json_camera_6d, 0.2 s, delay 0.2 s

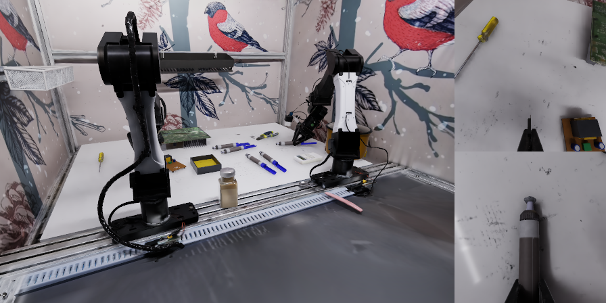R 320 -44 1124, -55 77 33, 4 -37 93, 18. L -302 -14 842, -46 37 81, 75 -32 57, 3. Camera 390, 0 -93 -37
{"right": {"position": [0.320, -0.044, 1.124], "rotation": [-0.832, -0.528, -0.170, 0.042, -0.365, 0.930], "gripper": 0.018}, "left": {"position": [-0.302, -0.014, 0.842], "rotation": [-0.470, -0.872, 0.133, 0.754, -0.319, 0.574], "gripper": 0.003}}

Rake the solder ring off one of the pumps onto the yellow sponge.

{"right": {"position": [0.322, -0.064, 1.123], "rotation": [-0.840, -0.504, -0.199, 0.042, -0.427, 0.903], "gripper": 0.000}, "left": {"position": [-0.302, -0.014, 0.842], "rotation": [-0.471, -0.872, 0.133, 0.755, -0.321, 0.573], "gripper": 0.000}}
